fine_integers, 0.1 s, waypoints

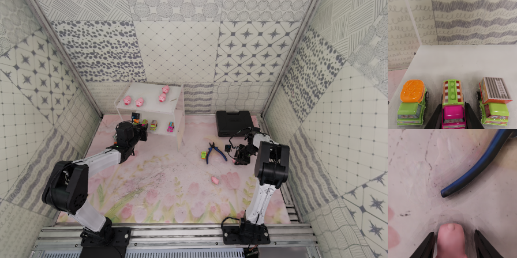R 373 -328 19, 9 33 -94, 98 -21 2, 50. L 487 193 188, 92 -17 -35, -19 -98 -1, 28. Camera -119 -69 903, 63 -1 -77, -1 -100 1
37265,-32813,1894,-22631,-18287,-4167,5026,48660,19280,18759,24985,-2466,17274,2842

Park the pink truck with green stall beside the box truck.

36611,-32423,1461,-22590,-18214,-3964,5043,49423,18814,18725,24531,-2586,17497,1767
